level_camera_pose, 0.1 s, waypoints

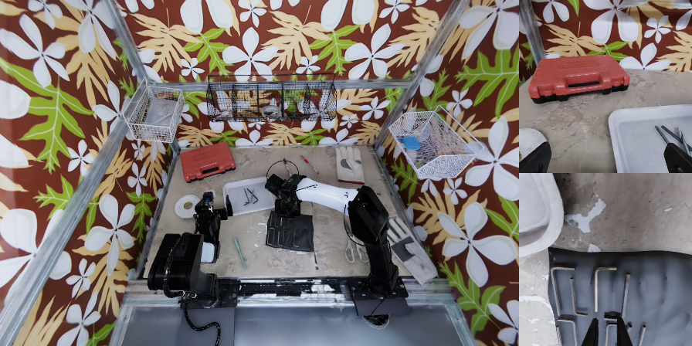R 97 835 404, -2 100 3, 100 3 -10, 13. L -196 767 454, -6 18 98, 100 -3 7, 94. Camera 892, -1 79 61, 100 2 0
R524709351498600503600503490013 L451692364494518598600497507094

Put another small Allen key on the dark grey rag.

R551705376497600509600502508013 L451692364494518598600497506094
